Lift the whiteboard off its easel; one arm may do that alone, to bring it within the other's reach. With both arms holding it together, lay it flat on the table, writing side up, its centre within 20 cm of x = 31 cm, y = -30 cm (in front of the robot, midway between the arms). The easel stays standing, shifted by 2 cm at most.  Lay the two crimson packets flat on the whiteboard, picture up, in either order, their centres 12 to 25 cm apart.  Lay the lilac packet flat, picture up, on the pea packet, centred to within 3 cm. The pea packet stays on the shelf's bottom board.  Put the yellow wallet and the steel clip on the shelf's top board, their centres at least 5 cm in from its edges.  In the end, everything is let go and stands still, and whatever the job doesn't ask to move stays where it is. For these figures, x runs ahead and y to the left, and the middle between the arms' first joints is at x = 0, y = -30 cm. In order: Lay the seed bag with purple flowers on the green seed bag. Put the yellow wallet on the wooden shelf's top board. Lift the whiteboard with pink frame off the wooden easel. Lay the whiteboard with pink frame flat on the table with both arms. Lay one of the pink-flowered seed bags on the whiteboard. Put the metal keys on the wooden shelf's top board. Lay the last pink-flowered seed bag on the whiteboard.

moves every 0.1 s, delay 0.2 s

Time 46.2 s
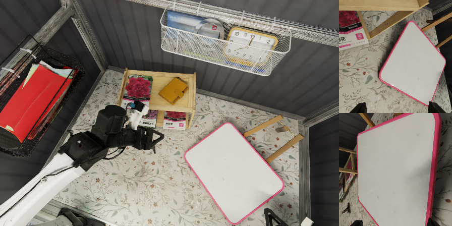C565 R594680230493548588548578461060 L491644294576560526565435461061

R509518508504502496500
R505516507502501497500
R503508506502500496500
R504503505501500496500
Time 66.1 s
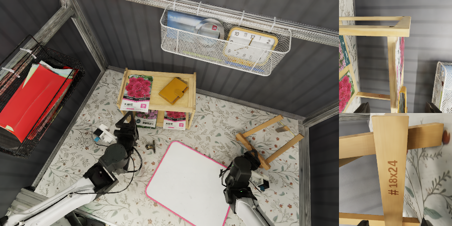C565 R595687287566543561464590476048 L468646314509514599503401514055

R511511517498497500500 L503498519501503501500
R509511517498496500500 L503496517501503501500
R503506512499495500462 L502496511501502501460
R499503507499495500462 L501497506501502501460
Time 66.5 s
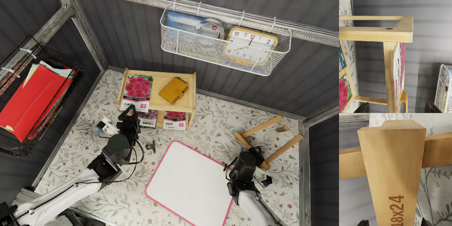C565 R601690291568543559463590477048 L469646320510515598503401515055

R496501504499495500481 L500498502501502502464
R495500503499496499492 L500499501501502502484
R496500502499496499492 L499499501
R496500502499497500492
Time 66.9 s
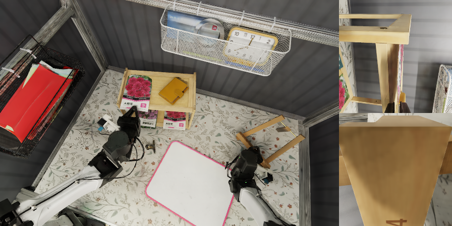C565 R602691292567544560463590476019 L470645321511514598502401514003

R493499499499494500490 L499500501
R491499495500492500490
R488499492500490500490 L499493494502500501498
R487498489500488501490 L498485489504500500498
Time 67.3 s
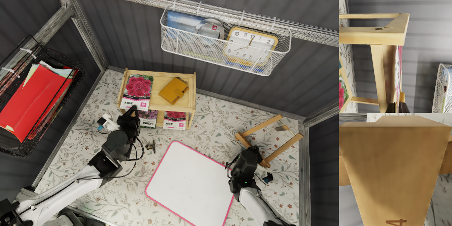C565 R601691293565544562465590474019 L470645322512514598504401513003

R486498488499488502490 L498481485506500499498
R486498488499489502490 L497477483507499498498
R490498491500493502490 L498481486506499498498
R493500493500495502490 L499487490504499499498
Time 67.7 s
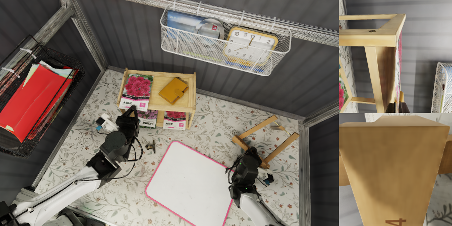C565 R598691291559543568468590471019 L469643321512512599505401511003

R495499495500497502528 L498493493
R496499495500498502528 L498496494
R497499495500499501519 L498496494
R498497495 L498496494
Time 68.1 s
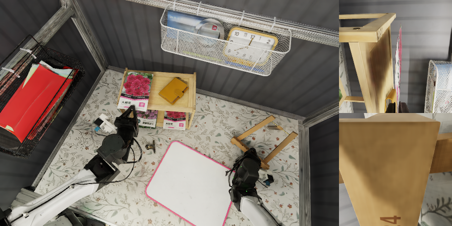C565 R597692290555544571469590469045 L469640319512509599504400508002

R499496496 L498496495
R499494499 L499496497
R500494500 L499497498
hold
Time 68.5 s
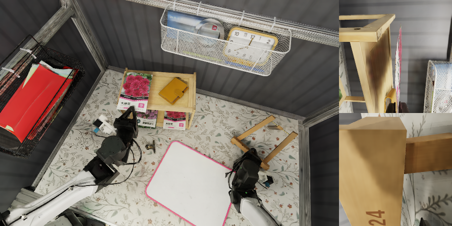C565 R596692289555544571469590468045 L469639318512507599504400507002

R495497493
R490494486
R485487479
R482481477
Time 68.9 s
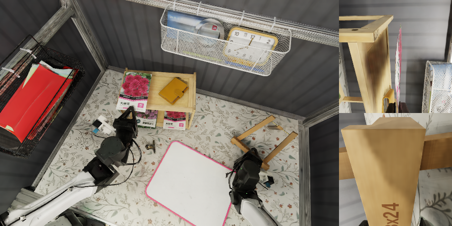C565 R596690287555544571468590469045 L468639318511507599503400507002

R483471479
R486465480
R492470483497502500500
R494481485495502500500
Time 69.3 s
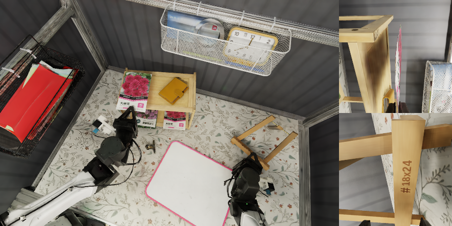C565 R590681282554542573469590471045 L468639318511507599503400507002

R497500489493502500500
R498509494493502499500
R499510497495502499500
R499506499497502499500
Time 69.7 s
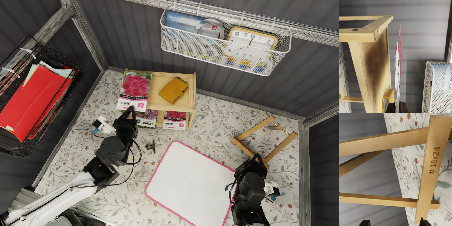C565 R588673278554542573468590471045 L468639318511507599503400507002

R499505500497501499500
R499505500497501499500
R500504501
R500503501
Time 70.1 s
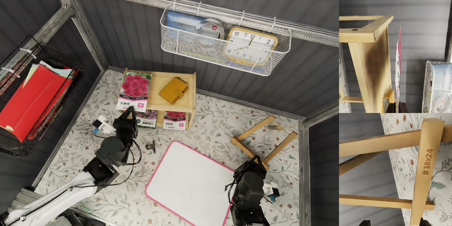C565 R588674277555543572468590470045 L468639318511507599503400507002

R501502502
R500501503
R500500502
hold
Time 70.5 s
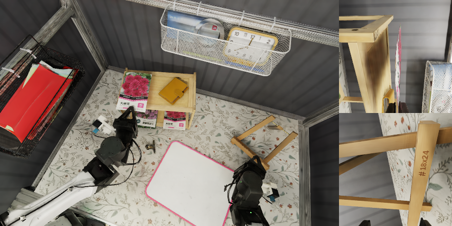C565 R588674277555544571468590469045 L468639318511507599503400507002

hold
hold
L496497485499499499498
L492494470499497499498
L492491451499499499498
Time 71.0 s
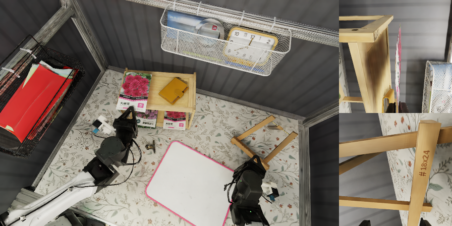C565 R588674277555544571468590469045 L468639317512507599504400507002

L493491443499500500498
L498497448499506501498
L503504456500511503498
L507511468502519506498
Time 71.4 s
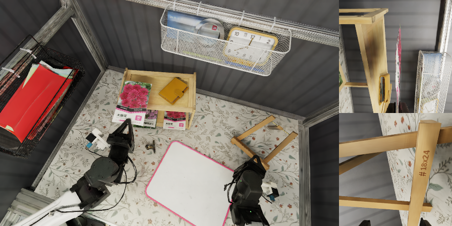C565 R588674277555544571468590469045 L468633298518505598501400505002

L514514472504526509498
L521516470504533511498
L525515467505538511498
L527522464500541512498
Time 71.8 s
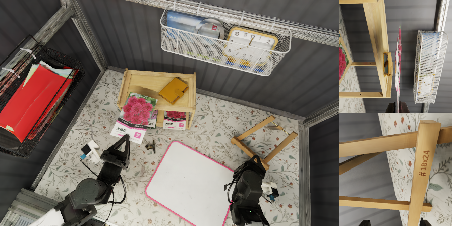C565 R588674277555544571468590469045 L469637287539504592506400501002

L530530462496543514498
L532537462488543517498
L531544463483541519498
L529543466480539520498
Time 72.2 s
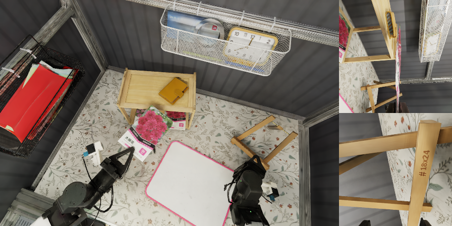C565 R588674277555544571468590469045 L474642277569510572516401498002

L527534469481538518498
L525529472483538516498
L523529473485539514498
L522526474489540509498
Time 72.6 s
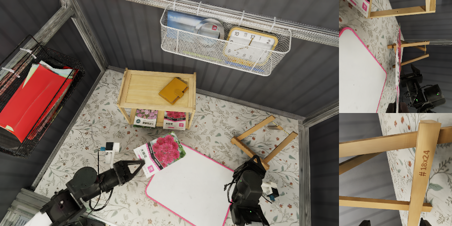C565 R588674277555544571468590469045 L481655269584537539537407508002

L521523476492540505498
L519518478496539498498
L518512480499538493498
L518511479501538486498
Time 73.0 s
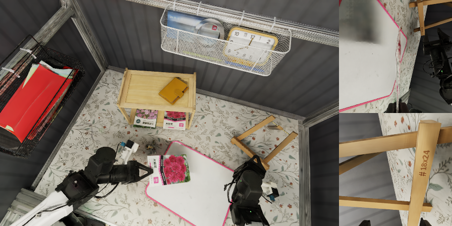C565 R588674277555544571468590469045 L487665263587549501549413503002

L519511477501539482498
L518515481501535481498
L516518485501530482498
L512522491501520486499
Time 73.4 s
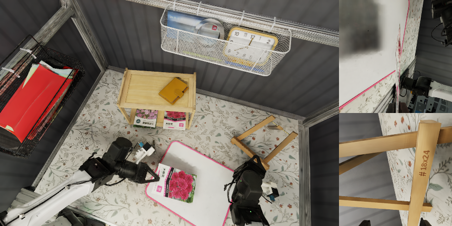C565 R588674277555544571468590469045 L492672258586542472541409491002

L508526496501512489499
L503533497500506494499
L501538498500503497499
L497536496502502508514
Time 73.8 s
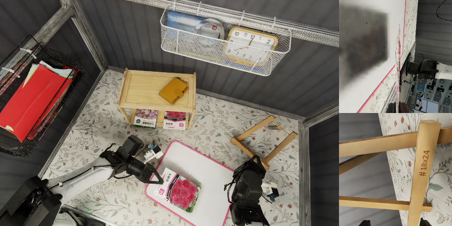C565 R588674277555544571468590469045 L495681256583534457531406485002

L495529497505501516510
L496523499509501521511
L496522501510501523500
L492516505510502520506
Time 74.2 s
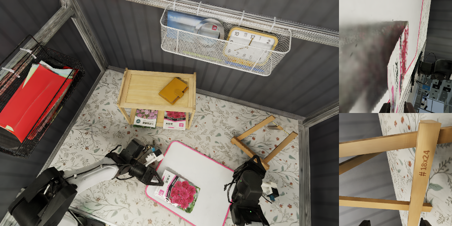C565 R588674277555544571468590469045 L494692254578544457540410481013

L487511507509502517500
L482505511505501510505
L479500513502500505500
L484498511
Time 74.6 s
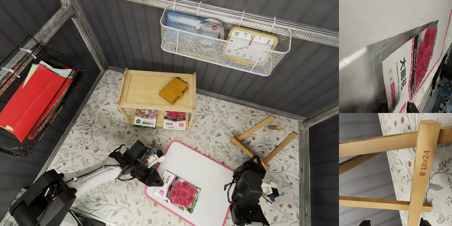C565 R588674277555544571468590469045 L492696255569560460553420471019

L490497509
L496497504
L498497503
L499497504
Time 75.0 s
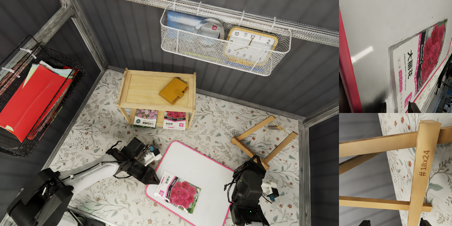C565 R588674277555544571468590469045 L489696257568562460554421470021

L499497504
L499497504
L498499502
hold
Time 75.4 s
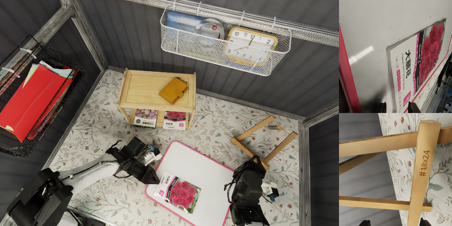C565 R588674277555544571468590469045 L489695258568562460554421470021

hold
hold
hold
hold
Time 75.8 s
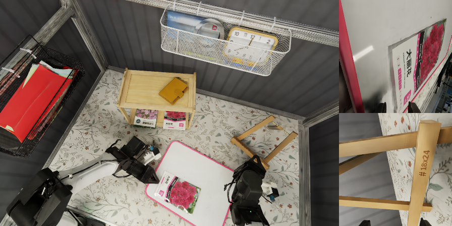C565 R588674277555544571468590469045 L488695258568562460554421471021

R488502504500498500500 L495487500500500501500
R476504507499495500500 L489475500500501501500
R454507514498491500500 L483466510509503499500
R442510518497489499500 L480463519517505498500
R433514521496487499500 L477476529528507497512
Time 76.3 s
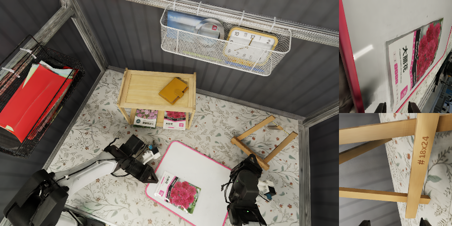C565 R581674280550544574471590467045 L486690260568562461554422469021

R432517520495487499500 L475489534536510498512
R433517520495488499500 L474499535540513498515
R433517520495488499500 L475502536543515498509
R432518520495487499505 L478503535544518496512
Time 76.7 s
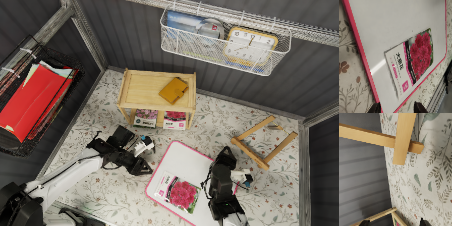C565 R555676288535546582479589459045 L480682271570568477547432444036

R432519519495487498505 L480503534545520495508
R432520519495487498500 L483504534545521493507
R430520520495486498500 L485504535546521491500
R436521520496487498500 L487505532542519491500
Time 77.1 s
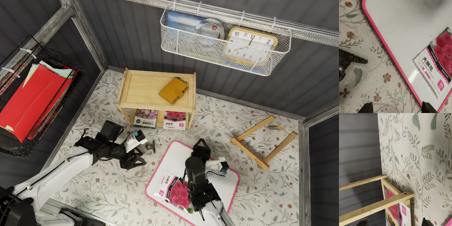C565 R531679297521547586487588454050 L473683282572569494532459415049

R443522520497488498500 L490505529537517491500
R464527524498492498500 L495507520526513493500
R480532528499495498500 L497510512517510495500
R495533525499498498500 L501508503509507497500
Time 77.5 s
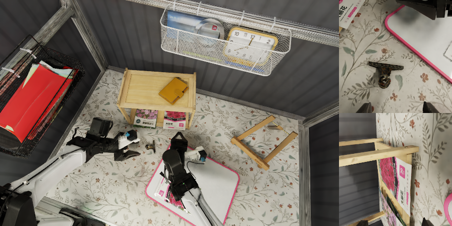C565 R512681304509547588493588453050 L468683292577564508519488403050

R502530522 L503506499504505497500
R506520515 L504506496501503497500
R506510511 L503506496500502497500
R504506506 L503507495499502498500
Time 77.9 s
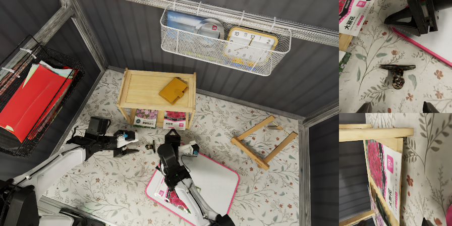C565 R508690311507549587497587451050 L467684295578561510513500401050

R503506505 L503507495498502498500
R503507504 L502507496
R503507504 L502504497
R504507503 L501502498
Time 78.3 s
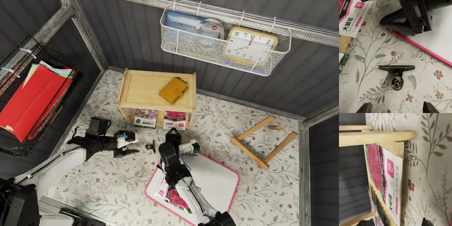C565 R508690311507548587497588452050 L467685295579560509512499401050

R504506502
R503504501
hold
hold
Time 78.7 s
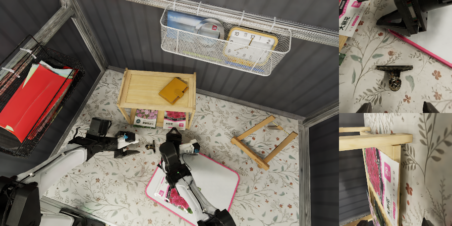C565 R509692312507548587497588452050 L468685294580560508511499401050

hold
R498506504499501499500 L508506502
R497510508 L517513504
R497510512 L523519506
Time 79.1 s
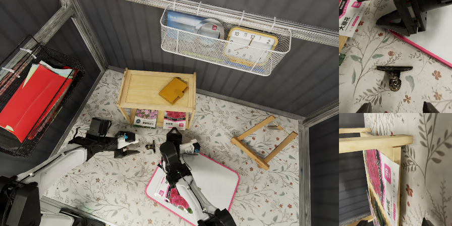C565 R509692313507548588496588452050 L468685294580559509511499401050

R500508512 L526522507
R502503513500501498500 L520521508
R504501514 L516519510501497501500
R504502512500501498500 L512516510502496502500
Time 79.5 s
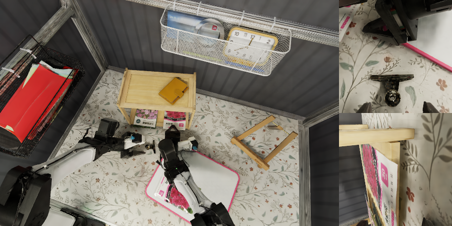C565 R507694317507547588496588453050 L475692294581559505508497400050

R504504511 L511514509502496502500
R503497506500500498500 L507509507501497502500
R503488502501500499500 L504505506501497502500
R502482501502500499500 L502503505501497502460
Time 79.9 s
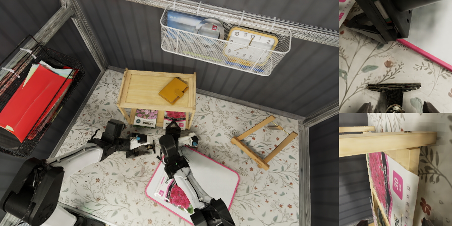C565 R508693322509545589496589455050 L478696296581559506509498400050

R501475503503500499500 L502502505501497502460
R501469505507500500475 L502502504500497502478
R501463506511500500475 L502503503500498502492
R501465505515501501462 L502503502500498502492
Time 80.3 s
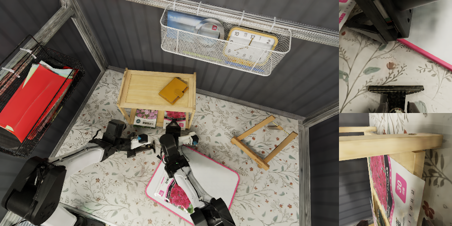C565 R508692322509544589498590456039 L479697296581558508510499401019

R502468504518501502475 L501503502500499502492
R504480500516502501492 L498492501
R506498495510502498500 L496481501
R504499497507502499500 L495475500
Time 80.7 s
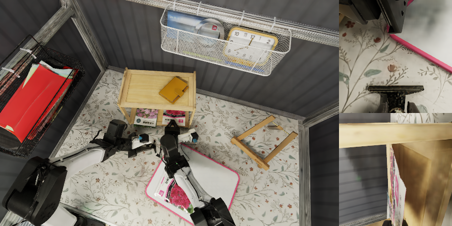C565 R508686324507532595498595468005 L480697297581559508511499401019

R503501498504502499500 L495469501
R504496492 L498470502
R503489486501502499497 L500474503503501498490
R503488482 L500480503503501498490
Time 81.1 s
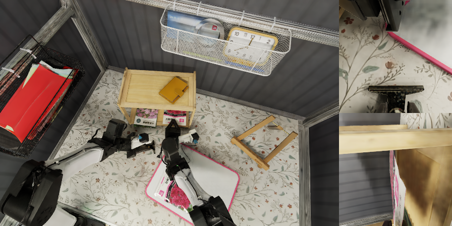C565 R508685325508526596498597475005 L478693296578562507512496401019

R502481483 L500483503503501498490
R499471488504501501497 L501482504504501497490
R498472491504501501497 L502481505505501497490
R498475494504501501497 L502482505505501497490
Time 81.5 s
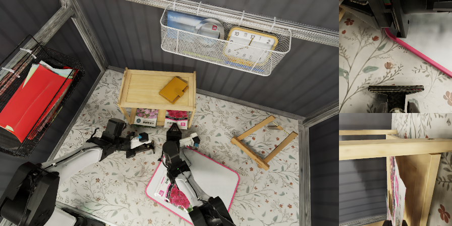C565 R510688321509528595500596472005 L478693295578562506512495401019

R499477495503501501497 L501486504504501497490
R499478495503501501497 L501493501
R499478495503500501497
R498480496
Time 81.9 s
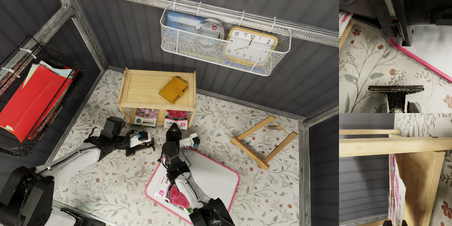C565 R510686320510528596500596472005 L479688297579561509512499401019

R498486497
R500495499
R501503499
R501506499 L499502499
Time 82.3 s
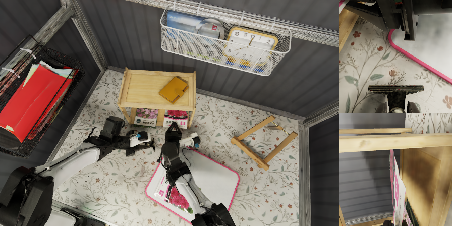C565 R509680320509524597498597476005 L479688296580560509511499401019

R501504500 L499502499
R501503500 L499502500
R500503501 L500502499
R500503501 L500502499
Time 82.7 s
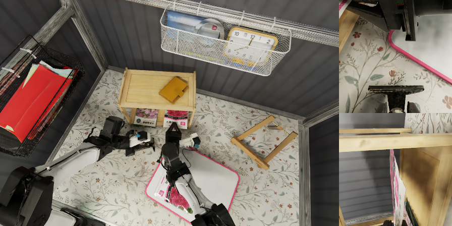C565 R509681319509525596499597475005 L479688296580559509511499401019

R500502501 L500502499
R500502500 L500502499
R500502500 L500502499
R500502501 L500502499
R500502501
R500502500
R500502500
R500502501
R500502501
hold
R501493486500501501497 L498486501499495500490
R501485472501502502497 L496471503498490499490
R501481449500502502497 L492451505495482499490
R497468436502502504497 L489436507492475500490
R494462430503501506497 L487432509489469503490
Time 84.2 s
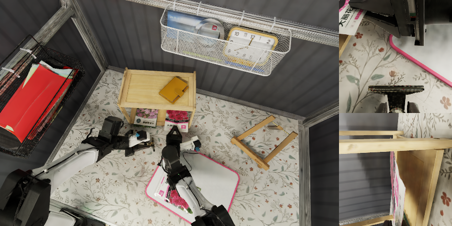C565 R510684311510530595502595470005 L478682297580558513517498401019

R494464430503501507497 L486431512488464505490
R498472440503496507497 L486432516491460506490
R501479448503492507497 L484434516495457506490
R505483462505485508497 L483436523500457503490
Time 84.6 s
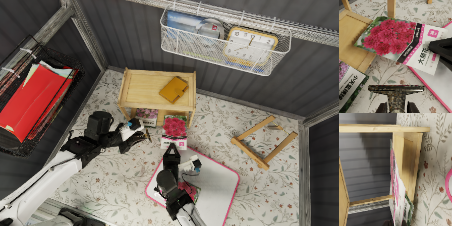C565 R505675288505529595501596471005 L476659300573560532544494411019

R505482471506479509497 L482436531505458501490
R507480480508471509497 L484442544509464498490
R510478485510466509497 L487447554511470496490
R513480485510463507497 L489463565510478497490
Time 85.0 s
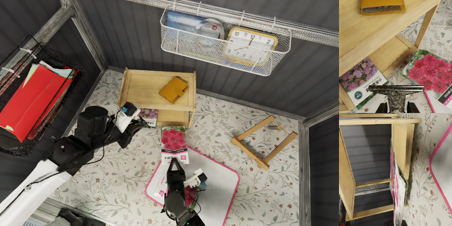C565 R509673277489528595500596472004 L474639307557559557572497430019

R511483481510460504497 L493477573508483497490
R514488476508459500497 L492488573507486498490
R517491472506459497497 L490489571507487498490
R527495469502462494497 L492495558504490499490
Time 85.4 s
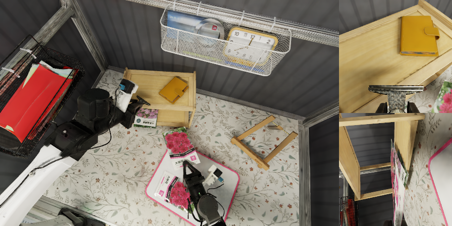C565 R522673274463524590503597475004 L475633326549554568581499442019

R535500465499465491497 L494500548501491501490
R537507463495471490497 L496511534496493503490
R533510463492475489497 L498522524492494506490
R524507465493475492497 L496522515493495505490
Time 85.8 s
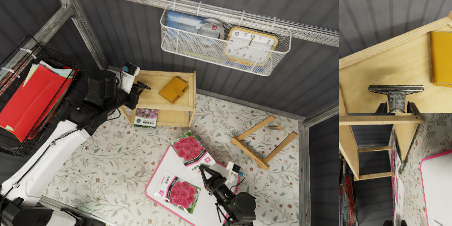C565 R539672268445528579516596478004 L475636341545555570584500446019

R519505464494474495497 L495518511497495503490
R519502464496473501497 L493511506499495502522
R519499465497472505497 L493506505500495502522
R516501470497475508497 L490490500500495502516
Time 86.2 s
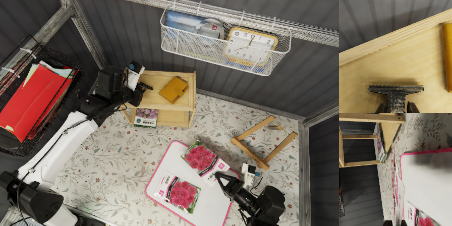C565 R550673263437537568529593477004 L476642343543561567585499447021

R512501473498478510497 L488474495501495501500
R506505476499483510497 L482459483502496501500
R505508482500487510498 L477444472504496500500
R501516488500492509498 L470441460505496499500
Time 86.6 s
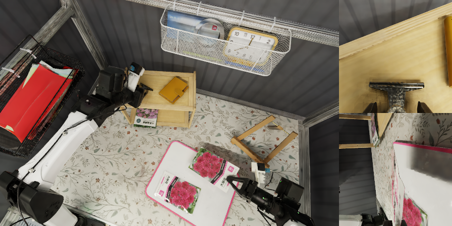C565 R561676259424539552535592482004 L475642341542564565585499447039

R499523494501496507497 L465443453506495499500
R497527495499498505509 L469465461503495500500
R497530495497500503500 L477486473500496502500
R498525495492501496514 L486502490498496503500
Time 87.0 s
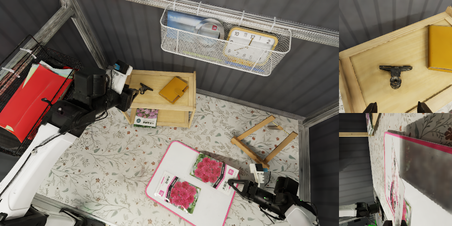C565 R563684257420537547535593485004 L467624328543558569585499448039

R499520494488502489509 L490510498497496503500
R500517494485502484507 L491506500498496503500
R498514493485502482500 L492501502500496502500
R501509488487501486506 L492500502500496502500
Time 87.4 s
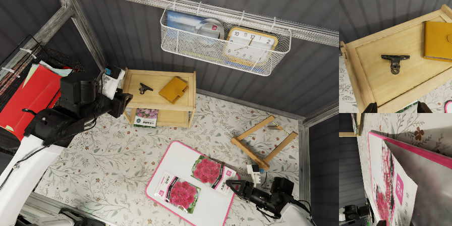C565 R564692257423546545541589480015 L465625325542560568585499448039

R506507482488500491505 L492499503500496502500
R512495477490500497505 L493499502500497501500
R516482473492500502500 L495498502
R519459476494500503510 L497497502
